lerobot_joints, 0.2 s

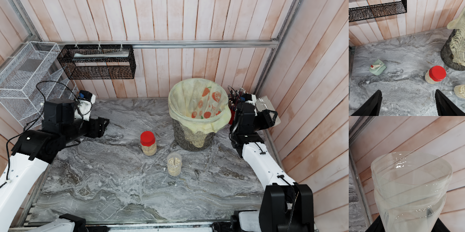R joints 1 77 52 7 59 -42, 364 -446 287, 51 -84 -17, -38 -40 83, 56. L joints -16 66 76 -47 -1 0, 326 218 333, 78 -21 -59, -26 -97 -1, 74. Camera -121 -57 885, 64 -1 -77, -3 -100 -1
{"right_j1.pos": 0.9, "right_j2.pos": 76.9, "right_j3.pos": 51.6, "right_j4.pos": 7.5, "right_j5.pos": 59.1, "right_j6.pos": -42.4, "right_grip.pos": 60, "left_j1.pos": -15.6, "left_j2.pos": 65.8, "left_j3.pos": 76.4, "left_j4.pos": -47.1, "left_j5.pos": -1.2, "left_j6.pos": -0.1, "left_grip.pos": 80}

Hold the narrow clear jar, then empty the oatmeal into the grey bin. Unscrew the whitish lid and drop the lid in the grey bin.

{"right_j1.pos": -4.2, "right_j2.pos": 83.1, "right_j3.pos": 35.8, "right_j4.pos": 43.6, "right_j5.pos": 61.8, "right_j6.pos": -18.9, "right_grip.pos": 46, "left_j1.pos": -15.6, "left_j2.pos": 65.8, "left_j3.pos": 76.4, "left_j4.pos": -47.1, "left_j5.pos": -1.2, "left_j6.pos": -0.1, "left_grip.pos": 80}
